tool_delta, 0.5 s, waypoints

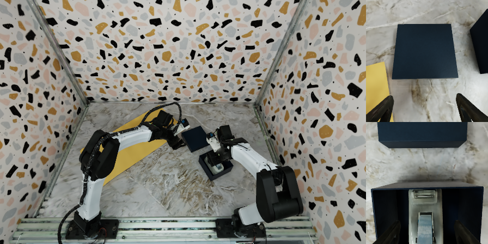R 178 809 442, -15 94 30, 90 0 44, 67. L 6 800 553, 62 73 29, 44 -1 -90, 83. Camera 875, 2 77 64, 100 -2 0

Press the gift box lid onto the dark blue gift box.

R538519470507508489488 L500500500500500500501
